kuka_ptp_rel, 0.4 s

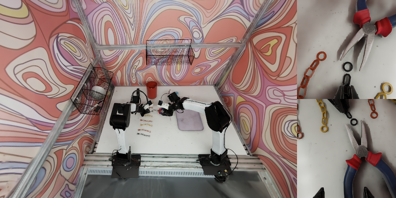R joints 34 117 81 -28 -21 -32, 360 13 52, 14 53 -83, 95 -32 -4, 47. L joints -7 114 62 -12 38 51, 399 147 14, 26 -65 -71, -92 -39 1, 8. Camera -154 115 880, 63 3 -78, 0 -100 -4

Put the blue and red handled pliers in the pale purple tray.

R: PTP_REL {A1 -0.60, A2 1.96, A3 -1.02, A4 2.22, A5 -1.07, A6 -2.44}
R: GRIP(48.0)
L: GRIP(5.8)
